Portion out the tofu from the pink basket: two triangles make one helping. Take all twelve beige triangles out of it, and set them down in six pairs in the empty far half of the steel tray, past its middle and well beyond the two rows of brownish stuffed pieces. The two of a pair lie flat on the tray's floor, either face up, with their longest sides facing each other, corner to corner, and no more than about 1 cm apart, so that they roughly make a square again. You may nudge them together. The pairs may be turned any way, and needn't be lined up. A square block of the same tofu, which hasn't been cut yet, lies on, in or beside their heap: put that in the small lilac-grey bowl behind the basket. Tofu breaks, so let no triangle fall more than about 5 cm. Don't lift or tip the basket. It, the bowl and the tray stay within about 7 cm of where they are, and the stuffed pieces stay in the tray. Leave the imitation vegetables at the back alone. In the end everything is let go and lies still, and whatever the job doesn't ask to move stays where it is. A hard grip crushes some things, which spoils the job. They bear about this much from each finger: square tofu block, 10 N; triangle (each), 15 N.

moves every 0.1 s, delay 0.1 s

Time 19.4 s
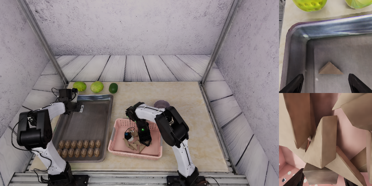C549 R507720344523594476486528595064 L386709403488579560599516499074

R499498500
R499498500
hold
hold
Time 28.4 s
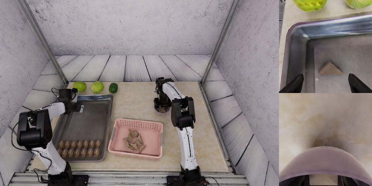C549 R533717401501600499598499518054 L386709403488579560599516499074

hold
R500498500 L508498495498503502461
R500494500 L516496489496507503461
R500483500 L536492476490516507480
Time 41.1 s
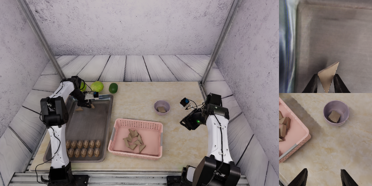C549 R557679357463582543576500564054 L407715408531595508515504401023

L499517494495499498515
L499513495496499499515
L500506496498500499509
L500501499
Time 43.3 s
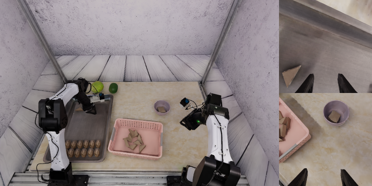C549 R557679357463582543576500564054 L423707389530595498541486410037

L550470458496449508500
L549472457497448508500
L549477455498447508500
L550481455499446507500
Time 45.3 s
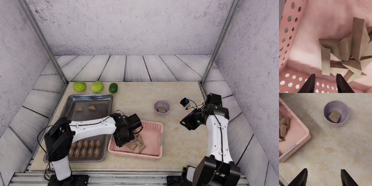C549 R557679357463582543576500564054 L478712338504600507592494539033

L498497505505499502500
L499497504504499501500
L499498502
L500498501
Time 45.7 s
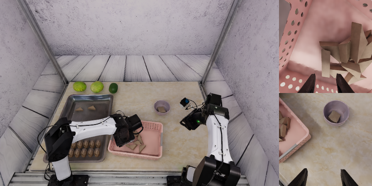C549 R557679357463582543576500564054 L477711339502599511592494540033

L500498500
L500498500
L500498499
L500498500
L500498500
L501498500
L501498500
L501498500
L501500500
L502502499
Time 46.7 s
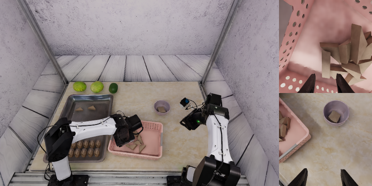C549 R557679357463582543576500564054 L477711339502599512592494540033

L502508499
L502513499
L503516499
L503517499
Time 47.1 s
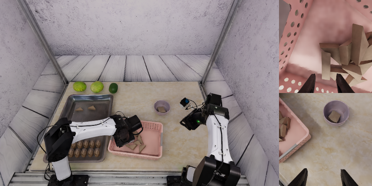C549 R557679357463582543576500564054 L477713339502599512591493540033

L503515499
L502515499
L501512499
L501511498
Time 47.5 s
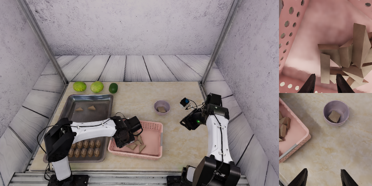C549 R557679357463582543576500564054 L478714339504599513591491539033

L500511498498501502500
L500511498498501502500
L499511498497501503500
L499510498497500503500
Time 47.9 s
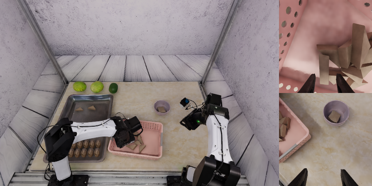C549 R557679357463582543576500564054 L478715339504599514591491539033

L500507498
L501501498
L501498499
L502497500
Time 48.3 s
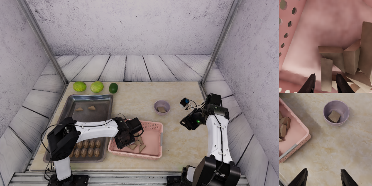C549 R557679357463582543576500564054 L477718339501599512592494539033

L501497500
L501497500
L501498501
hold
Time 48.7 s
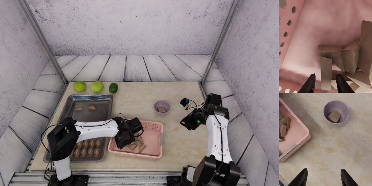C549 R557679357463582543576500564054 L478718339502599511592494539033

hold
hold
hold
hold
L500500500501500500481
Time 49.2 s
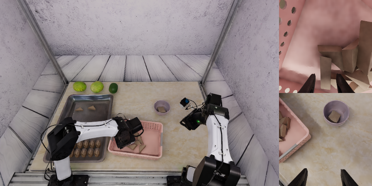C549 R557679357463582543576500564054 L478717339502599511592494539033

L500500500501500500481
L500500500501500500490
hold
hold
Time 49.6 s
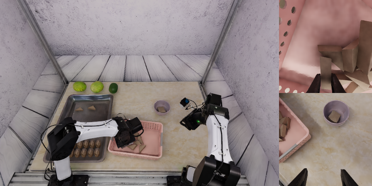C549 R557679357463582543576500564054 L478717339502599511592494539015

hold
L500496500501500499500
L500492501
L500480501504500494500
L500468501507500490500
L500464501509500488500
L501466502509500488500
L501481502506500492500
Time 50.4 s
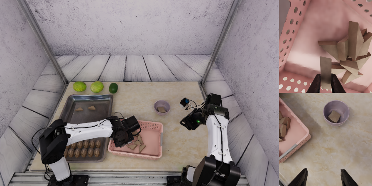C549 R557679357463582543576500564054 L478710338510598516591485538015

L500493503503499496500
L500498502
L500498502
L499498502
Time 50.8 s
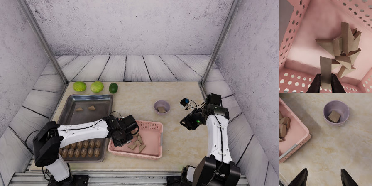C549 R557679357463582543576500564054 L478707338513597518591481538015

L499498502
L499498502
L500496502
L500496502
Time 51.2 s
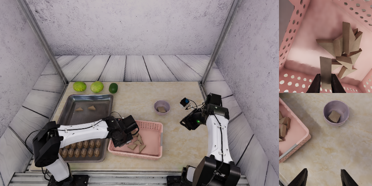C549 R557679357463582543576500564054 L478707338514597519590480538015

L500497502
hold
hold
hold
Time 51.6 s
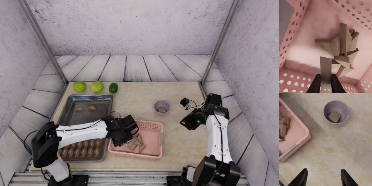C549 R557679357463582543576500564054 L478706339515597520590479538015

L500490500499497498500
L500479500498493496500
L495462507495483491500
L491447515492475487500
L475456534488469483500
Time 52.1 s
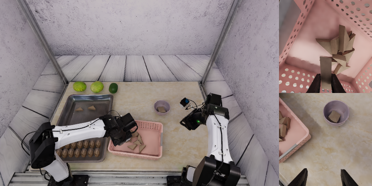C549 R557679357463582543576500564054 L477700340517596520585475546015

L462473546485467483500
L452492553482468484500
L455499554481470483500
L461499557481472481500
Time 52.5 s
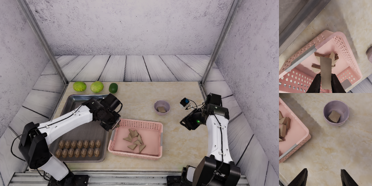C549 R557679357463582543576500564054 L462691358525595520556469577015

L464502558481473480500
L465505557480474480500
L465507555479474480500
L473524545478474480500
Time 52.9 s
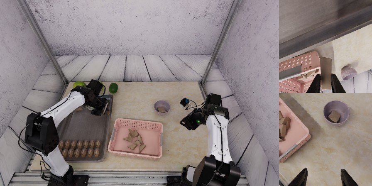C549 R557679357463582543576500564054 L445691380534593517521475594015

L480541535477474480500
L490550519479479482500
L496548514483482484500
L501531510490489488500
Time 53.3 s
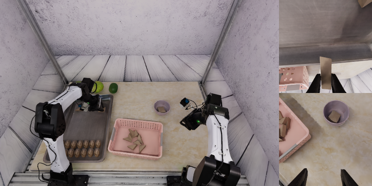C549 R557679357463582543576500564054 L435703391543590510493493599015

L502520505494494491500
L504512502496497493500
L505510500496499494500
L504509498495499495500
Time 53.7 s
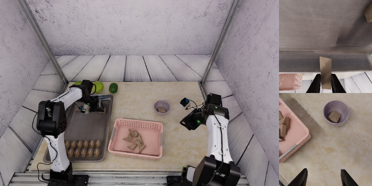C549 R557679357463582543576500564054 L435707394546588511485496599015

L504509497495499495500
L504509497495500495500
L503509497495500495500
L503509497495500496500
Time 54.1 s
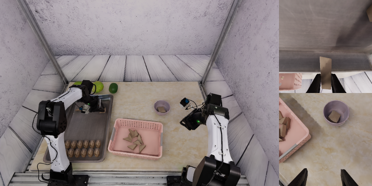C549 R557679357463582543576500564054 L435708394548587510485497599015

L502505499497500497500
hold
L501497500
L500497501
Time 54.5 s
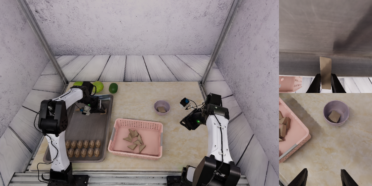C549 R557679357463582543576500564054 L436710394550586507485501599015

L499498501
L499498501
hold
hold
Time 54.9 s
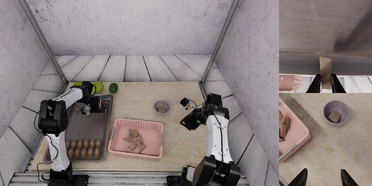C549 R557679357463582543576500564054 L436710394551586507485501599015

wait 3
L499502501
L498504501
L498509502
L497514502
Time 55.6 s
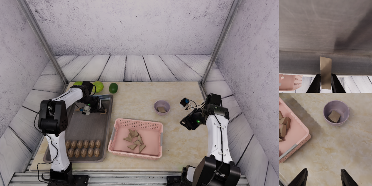C549 R557679357463582543576500564054 L436710394551586507485501599015

L498517502
L498519501
L499517499
L499515498
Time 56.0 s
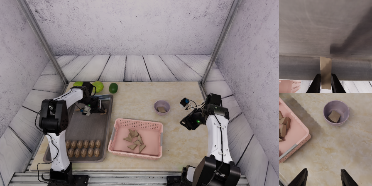C549 R557679357463582543576500564054 L435713395551586507484501599015

L499511498
L499509498
L499508497500501500518
L499508497500501500518
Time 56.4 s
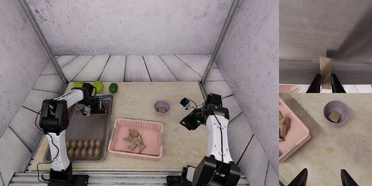C549 R557679357463582543576500564054 L435714395551586508484500599022

L500508496500501501510
L500508496
L500506497
L500502499
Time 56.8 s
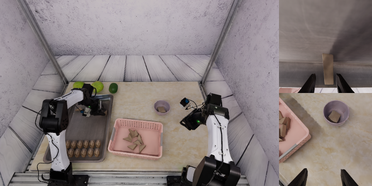C549 R557679357463582543576500564054 L435716394551586507485501599032

L500501502
L499501504
L499502508
L498501513
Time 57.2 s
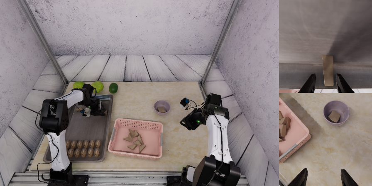C549 R557679357463582543576500564054 L435716394551586507485501599032

L497498518
L495495519
L494495517
L494496517
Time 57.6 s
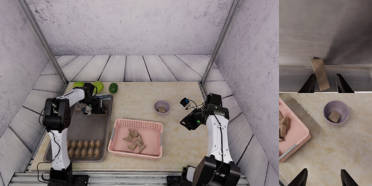C549 R557679357463582543576500564054 L435717399551586507486500599032

L495498513
L496498508
L497497503
L498496501
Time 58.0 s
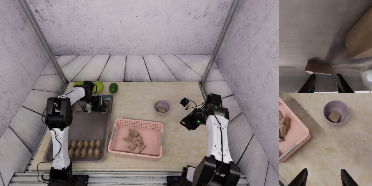C549 R557679357463582543576500564054 L434717403551586508485499599032

L498496501
L498496501
L498496502
L498496502
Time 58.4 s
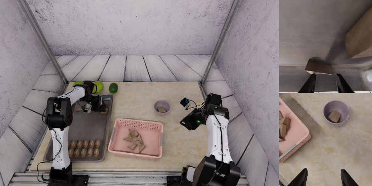C549 R557679357463582543576500564054 L434717403551586507486500599032

L498497501
L498499500
hold
hold
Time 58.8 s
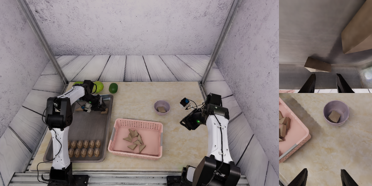C549 R557679357463582543576500564054 L433716404551586507485500599032

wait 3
L500496501
L500493500
L502485498502504500500
L504478494504507501500
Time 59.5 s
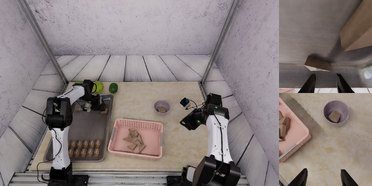C549 R557679357463582543576500564054 L433715404550586507486500599032

L510474486510519504500
L516471479516529506500
L521466473522539507500
L526464468525545508500
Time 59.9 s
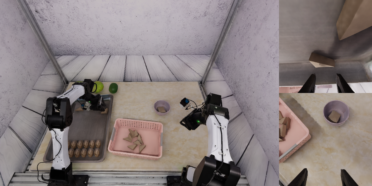C549 R557679357463582543576500564054 L435712400547588505507491599032

L526467466526547508500
L523472467525548509500
L521475467525549509500
L521475468525550509500
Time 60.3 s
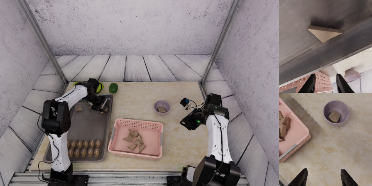C549 R557679357463582543576500564054 L443705391543590503546475585032

L521477467524551508500
L521478467524551508500
L521483466523551508500
L521487465522551508500
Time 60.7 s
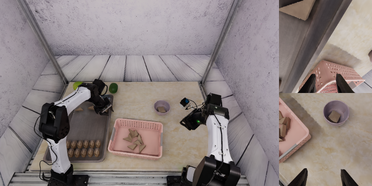C549 R557679357463582543576500564054 L450700382538593502582466547032

L522490466521552507500
L522491467521552506500
L521491467521552506500
L521491467520552505500
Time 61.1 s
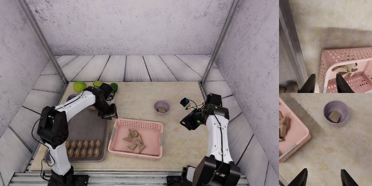C549 R557679357463582543576500564054 L458700370531595499595469495032

L522490468520552505500
L522490469519552505500
L521493469518553504500
L520495470517553504500
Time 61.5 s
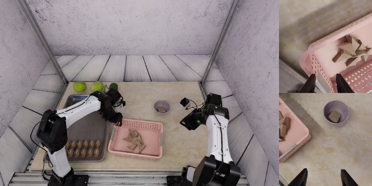C549 R557679357463582543576500564054 L466699360525597498580478445032

L515505475516553504500
L511513480515553504500
L508521486514552503500
L508526491514551502500
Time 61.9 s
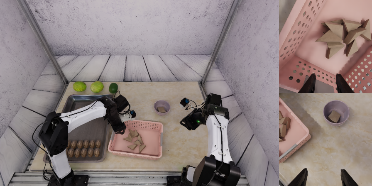C549 R557679357463582543576500564054 L470703351518598497542489410032

L510527495511541500500
L510528496509532500500
L510521498506520499500
L509514499505512498500
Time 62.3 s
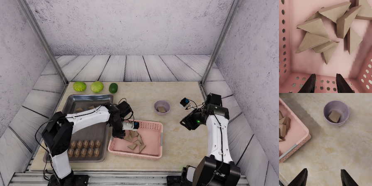C549 R557679357463582543576500564054 L471711348514599497506496400032

L508506500504507497500
L506504500503504497500
L505503499502503498500
L504503498502502498500
